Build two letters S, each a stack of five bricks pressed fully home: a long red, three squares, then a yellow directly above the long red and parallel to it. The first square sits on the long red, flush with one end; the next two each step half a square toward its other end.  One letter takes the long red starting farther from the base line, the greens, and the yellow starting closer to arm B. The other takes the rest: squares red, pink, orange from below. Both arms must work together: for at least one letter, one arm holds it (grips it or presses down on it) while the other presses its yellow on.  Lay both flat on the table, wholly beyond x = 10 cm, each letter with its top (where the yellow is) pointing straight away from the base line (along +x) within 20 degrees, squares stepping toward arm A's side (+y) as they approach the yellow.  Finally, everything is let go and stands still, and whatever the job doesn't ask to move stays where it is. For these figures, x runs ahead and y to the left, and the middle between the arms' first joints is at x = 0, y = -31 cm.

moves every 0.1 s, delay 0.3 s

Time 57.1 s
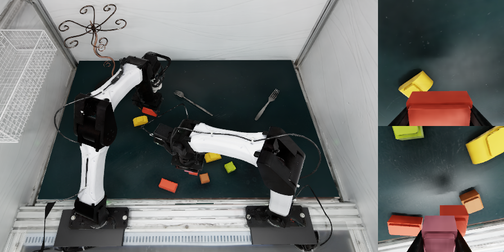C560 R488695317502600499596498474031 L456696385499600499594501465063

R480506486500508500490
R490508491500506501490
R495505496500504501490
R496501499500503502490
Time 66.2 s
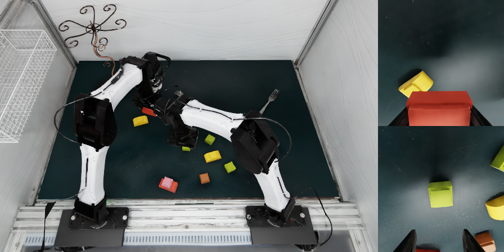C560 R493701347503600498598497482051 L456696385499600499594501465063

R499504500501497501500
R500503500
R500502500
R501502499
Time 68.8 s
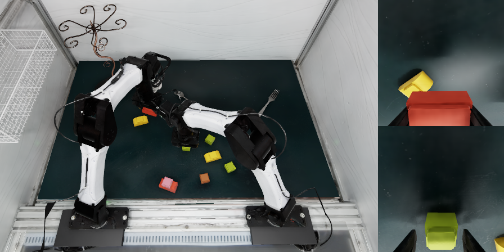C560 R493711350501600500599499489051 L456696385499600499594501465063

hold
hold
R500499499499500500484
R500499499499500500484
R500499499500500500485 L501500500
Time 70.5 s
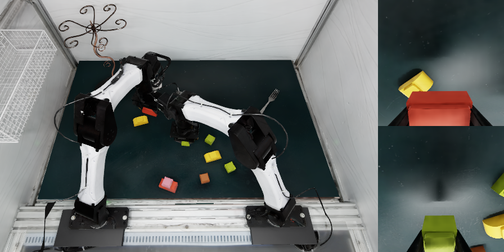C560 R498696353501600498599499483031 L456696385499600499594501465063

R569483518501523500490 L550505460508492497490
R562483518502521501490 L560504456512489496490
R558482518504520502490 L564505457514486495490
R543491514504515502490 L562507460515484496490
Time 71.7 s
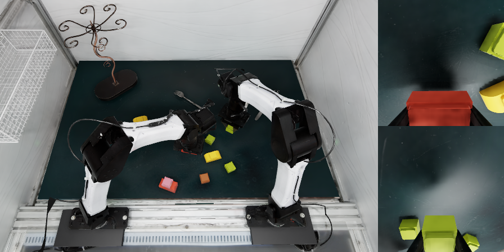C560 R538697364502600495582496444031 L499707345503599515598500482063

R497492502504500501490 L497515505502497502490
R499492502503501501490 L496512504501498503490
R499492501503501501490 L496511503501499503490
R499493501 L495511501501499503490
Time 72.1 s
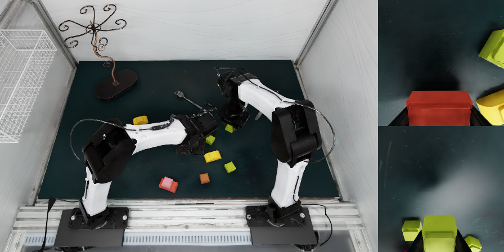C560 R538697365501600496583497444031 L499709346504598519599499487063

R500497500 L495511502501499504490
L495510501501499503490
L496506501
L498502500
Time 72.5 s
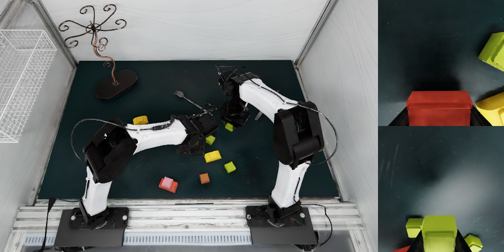C560 R537695365500600499582499443031 L499710346503598519599499488063

hold
hold
hold
hold
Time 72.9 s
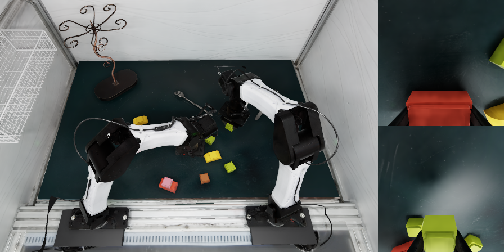C560 R537695365500600499582499443031 L498712346501598520599501488063

hold
L500498500500500500515
L500497500500500500515
L500496500500500500514
L500495500
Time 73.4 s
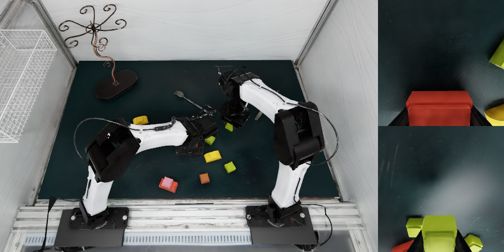C560 R537695365500600499582499443031 L498712346501598520599501488069

L500485500
L500474500
L503458496499499500500
L507443493499497499500
L514451476495491498490
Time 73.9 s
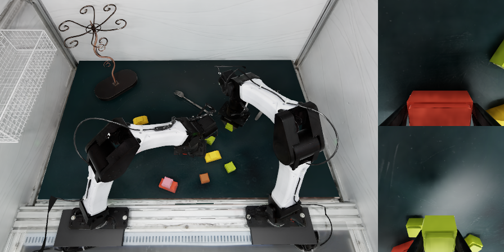C560 R537695365500600499582499443031 L498712346500598519599503488076

L518467457491485498490
L519488441486481500485
L518500434483478500491
L517505443484478500490
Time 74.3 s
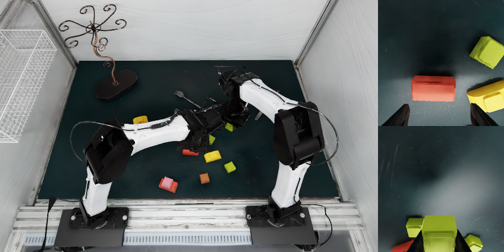C560 R537695365500600499582499443031 L503700343501598518600500494067

L515509451485479500494
L510510464488483500495
L508509474491488499500
L504506485494492500500
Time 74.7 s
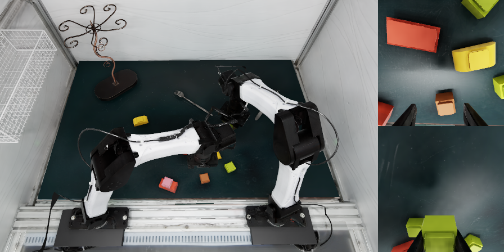C560 R537695365500600499582499443031 L509701324499600506599501511054

L502505491496495500500
L500504494496497501500
L499504494496499501500
L499504495496500501500
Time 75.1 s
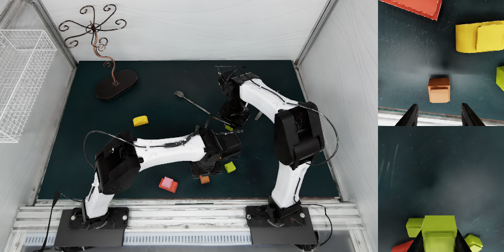C560 R537695365500600499582499443031 L511702320500600501598500521052

L499503494497500501500
L499503495
L499501497
L498501498
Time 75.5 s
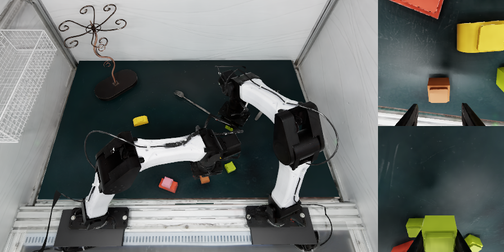C560 R538695365500600499582499443031 L511703319500600500598500522052

L498500498
L498500499
hold
hold
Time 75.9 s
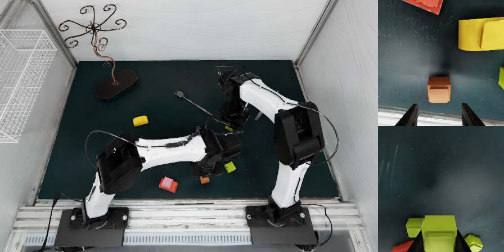C560 R538695365500600499582499443031 L511703318499600499598501522052

hold
L501508497500499500500
L502516495500498500500
L503522496
L505523498
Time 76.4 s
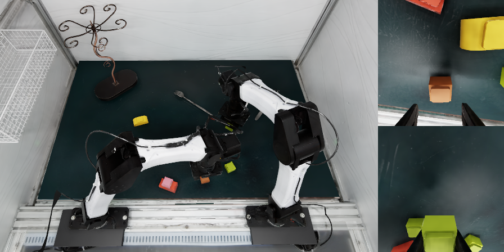C560 R538695365500600499582499443031 L510704318498600498597502522052

L506518502
L507512503501499497500
L507506503501499497500
L506503503501499497500
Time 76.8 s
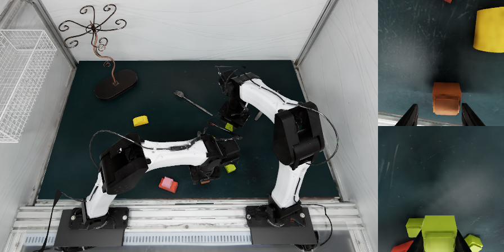C560 R538695365500600499582499443031 L509710316496600497597505523052

L505502502
L504502502
L504501502
L503501502
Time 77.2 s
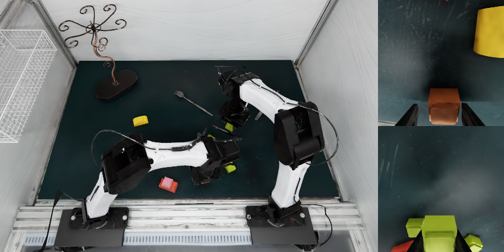C560 R538695365500600499582499443031 L510711317497600498597503524052

L502501501
hold
hold
hold
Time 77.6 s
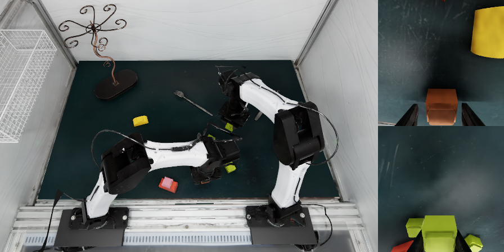C560 R538695365500600499582499443031 L511711317499600498597502524052

hold
hold
hold
L500499500500500500483
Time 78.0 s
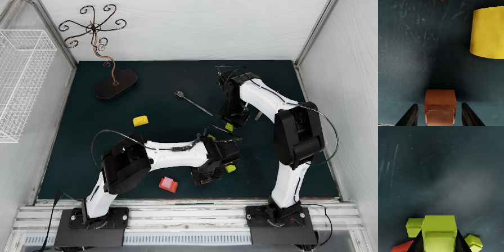C560 R538695365500600499582499443031 L511712317499600498597501524052

L500499500500500500483
L500499501500500500485
L500500501500500500494
L500499501500500500466
L500499500500500500468
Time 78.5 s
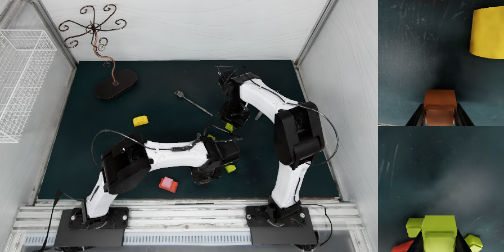C560 R538695365500600499582499443031 L511712317499600498597501524033

L500487501500500500471
L500475501500500500473
L500450501500500500473
L502428501501500499473
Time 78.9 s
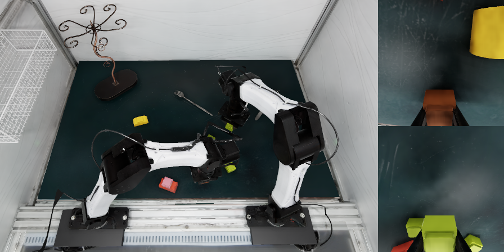C560 R538695365500600499582499443031 L511712317499600498597502524028

L488420498501506498490
L470421494501512499490
L445437488500521501490
L432451487500528502490
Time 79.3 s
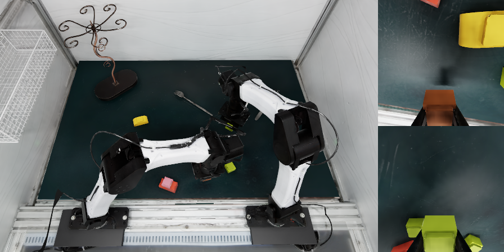C560 R538695365500600499582499443031 L513698318500600499597501524028

L424464487500532503490
L426468488500535502490
L436473489500534500490
L443478490500533500490
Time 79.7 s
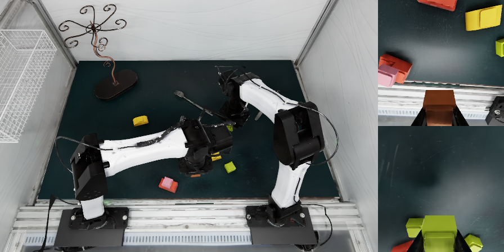C560 R538695365500600499582499443031 L495681314499600498600501503028

L459504493500526500490
L472527495500519500490
L486542498501512500490
L500542504502508497490
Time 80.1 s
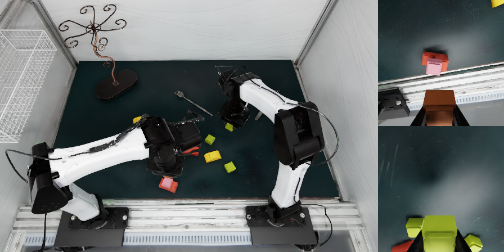C560 R538695365500600499582499443031 L477675310498600498597501475029

L509529510504505493490
L511520512504503492490
L510510511504502493490
L508504508503502495490
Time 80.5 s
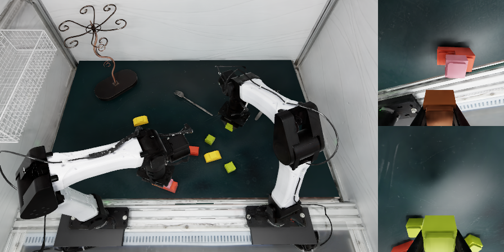C560 R538695365500600499582499443031 L470691308494600496594505466029

L507500506502502496490
L505500505502501497490
L503500504
L502500504
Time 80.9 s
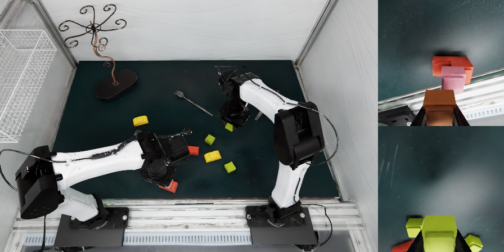C560 R538695365500600499582499443031 L472693310497600498594502466029

L501499503
L500499502
hold
hold
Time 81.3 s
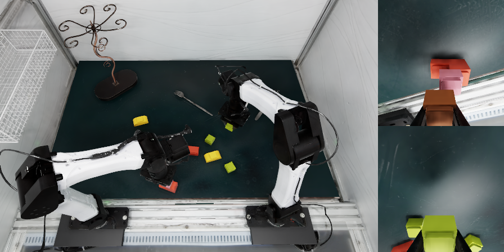C560 R538695365500600499582499443031 L473693311499600498594501466029

hold
R488501498 L500501502
R476502495500499500490 L501503504
R458505492 L501504504
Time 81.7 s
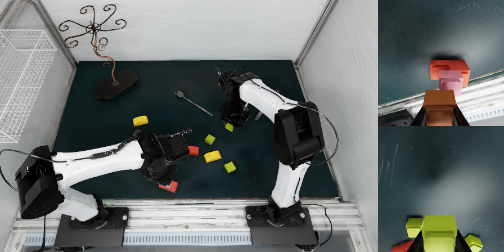C560 R537695365500600499582499443031 L473693311499600499594501465029

R446505492 L501505502
R447504496502502501490 L500504501
R454504499503504502490 L500503500
R472506502503505502490 L501502500
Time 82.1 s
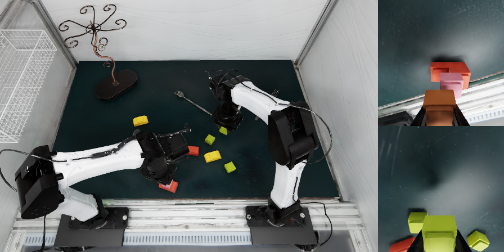C560 R527698361502600496584496447031 L473693312500600499594500466029

R484508503502505502490
R493504505502505501490
R496501505502504501490
R499499504501503501490
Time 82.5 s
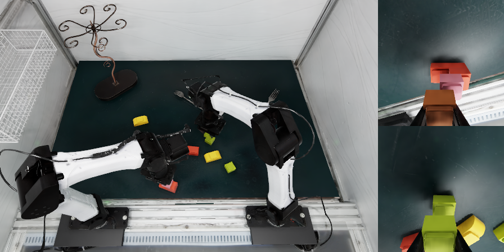C560 R515701359502600497585497447031 L473694312500600499594500465029

R500498504
R500498503
R500498503
R499498503
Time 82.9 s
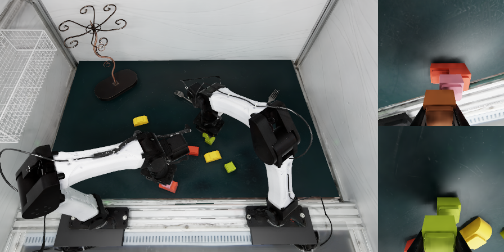C560 R515702359501600498584498445031 L473694312499600499594500465029

R499498503
R499498502
R498498502
R498499502
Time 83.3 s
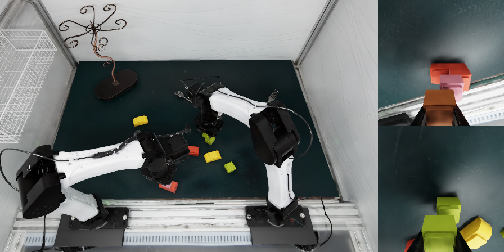C560 R515702359501600498583498444031 L473694312499600499594500465029

R499499501
hold
hold
hold
R499503499 L500501500
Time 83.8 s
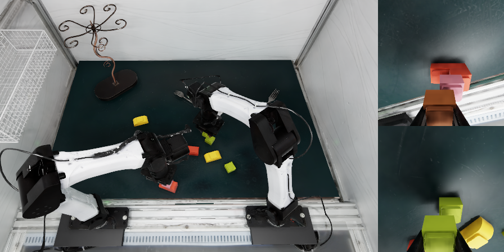C560 R514702360500600499583499444031 L473694312499600499594500465029

R499506499500502500490
R499507499 L500502500
R500509498 L499503500
R502508497 L499504500
R503507496 L499504499
R504506495 L499504499
R503506495 L499504499
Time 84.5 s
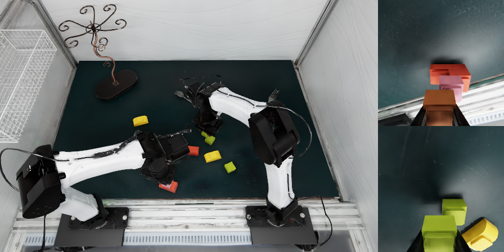C560 R513702361500600500582501443031 L473695312500600499594500465029

R504506495 L499504499
R503505495 L499504499
R502503497 L499504500
L498504500
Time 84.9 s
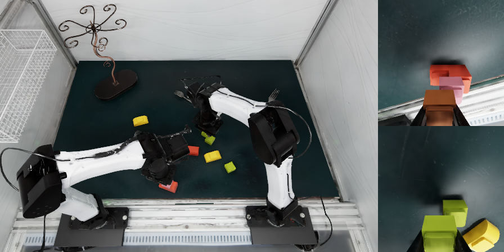C560 R514704361500600499582500443031 L473695312499600499594500465029

L498505499
L499504499
L499508499
L498512499
